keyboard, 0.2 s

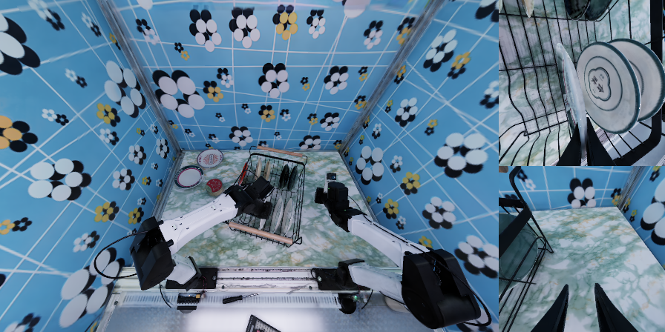R 360 679 402, 14 57 81, 99 -2 -15, 34. L 65 641 271, 42 89 18, 85 -33 -41, 6. Camera 798, 0 77 64, 100 0 0

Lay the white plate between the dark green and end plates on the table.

R> a8 r14 s6 k1 L> a9 r5 w1 k2 q1 l1 x6
